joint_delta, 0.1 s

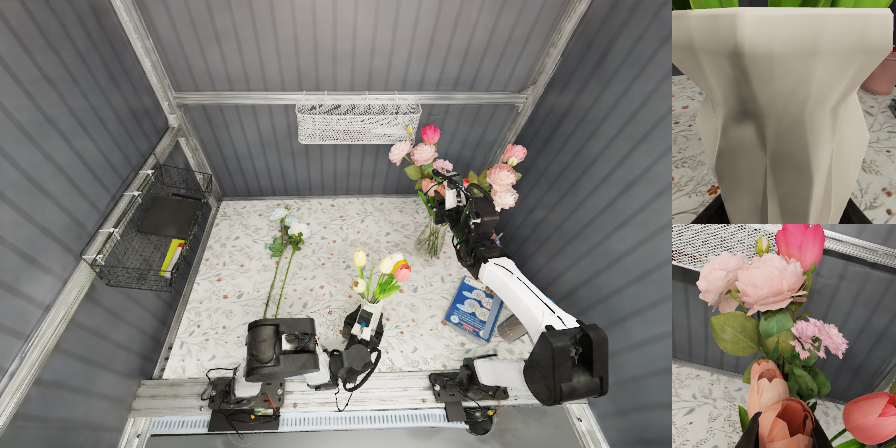R joints 6 76 56 14 3 -13, 444 -257 332, 99 8 -9, 10 -97 22, 24. L joints -83 112 28 70 -57 -12, 184 -43 94, 90 -42 -13, -43 -90 2, 61. Camera -122 65 891, 63 -2 -78, -3 -100 0

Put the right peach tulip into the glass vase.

R499501500490503492476 L500500500499499498484
